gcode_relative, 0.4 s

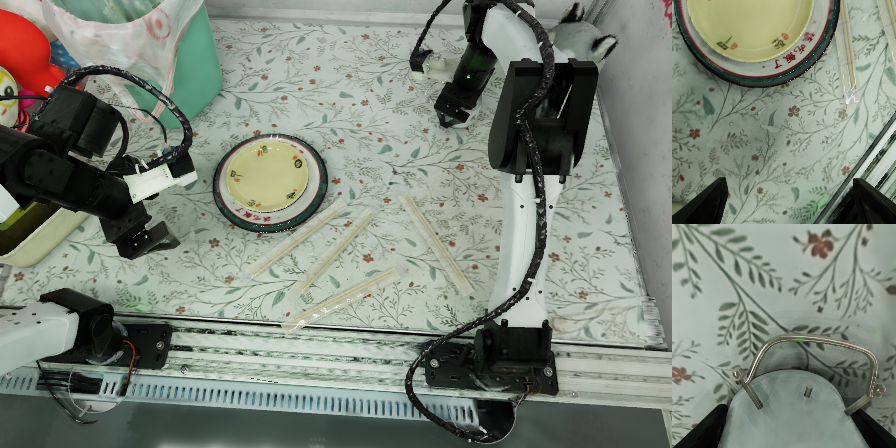R 510 -276 22, 12 5 -99, 89 -44 9, 83. L 171 214 133, 17 -28 -94, -84 -54 1, 91. Camera -98 -76 717, 43 3 -90, 6 -100 -1

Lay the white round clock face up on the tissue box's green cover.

T1 G91 G1 X0.5 Y1.6 Z1.7 A0.3 B-0.1 C0.3 S70.0
T2 G91 G1 X0.0 Y0.0 Z0.0 A0.0 B0.0 C0.0 S91.2
